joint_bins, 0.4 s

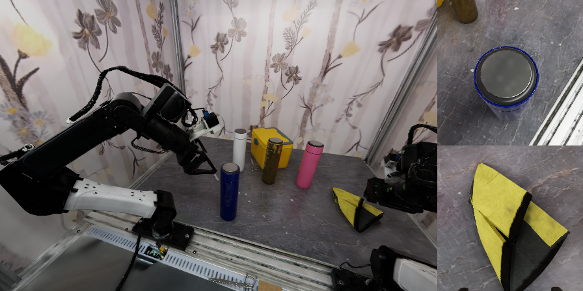R joints -8 36 35 -47 1 0, 211 -334 155, 65 -10 -75, -15 -99 0, 50. L joints -52 32 61 -72 2 1, 95 175 266, 42 -58 -70, -81 -58 -1, 100. Camera -283 25 536, 84 25 -48, 29 -96 0

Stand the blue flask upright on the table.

128 128 128 128 128 128 127 130 110 77 177 129 128 253
